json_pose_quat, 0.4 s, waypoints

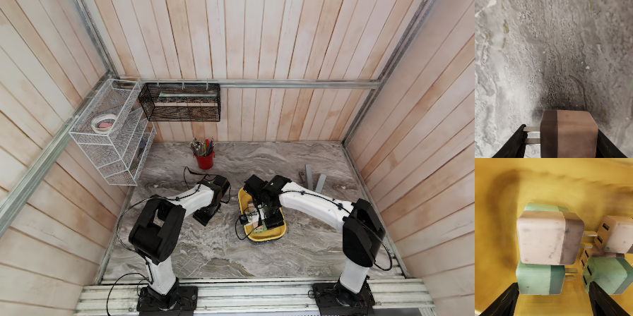R 254 -63 97, 10 -8 -99, 95 30 7, 72. L 297 199 25, 12 24 -96, 83 -55 -4, 62. Camera -83 71 880, 63 -2 -77, -2 -100 0
{"right": {"position": [0.254, -0.063, 0.097], "rotation": [0.061, 0.593, 0.803, -0.002], "gripper": 0.072}, "left": {"position": [0.297, 0.199, 0.025], "rotation": [0.078, -0.874, -0.467, -0.108], "gripper": 0.062}}

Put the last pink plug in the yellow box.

{"right": {"position": [0.249, -0.147, 0.155], "rotation": [0.061, 0.592, 0.803, -0.008], "gripper": 0.071}, "left": {"position": [0.305, 0.182, 0.139], "rotation": [0.020, -0.977, -0.166, -0.136], "gripper": 0.021}}
